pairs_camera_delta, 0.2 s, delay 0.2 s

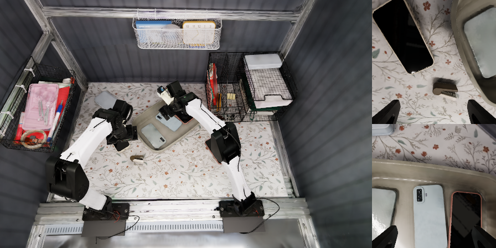R -90 -81 1054, -42 7 91, 68 -64 36, 88. L -288 72 945, -6 38 92, 98 -16 13, 83. Camera 992, 2 -50 -87

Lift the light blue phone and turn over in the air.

R: position x=-28 y=+29 z=+64 rotation rx=-3.4 ry=+0.5 rz=-5.0 grip=+1 | L: position x=+0 y=+0 z=+0 rotation rx=+0.0 ry=+0.1 rz=+0.0 grip=-1
